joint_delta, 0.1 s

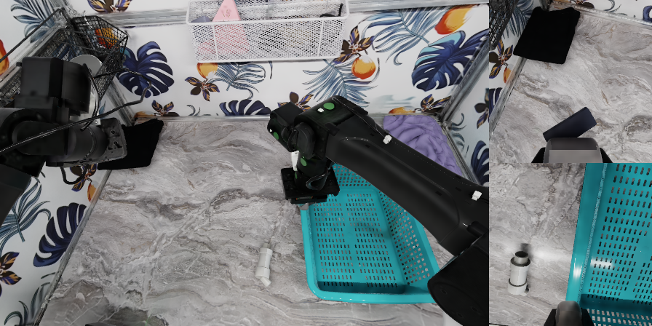R joints 39 114 111 -84 1 30, 304 -63 174, 4 3 -100, 15 -99 -3, 16. L joints -6 77 94 -68 -18 -17, 329 321 331, 63 25 -74, 32 -95 -5, 31. Camera 0 -4 692, 61 12 -78, 8 -99 -9

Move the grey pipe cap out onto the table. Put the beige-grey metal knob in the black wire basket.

R528537552505502537484 L556492531564536557469
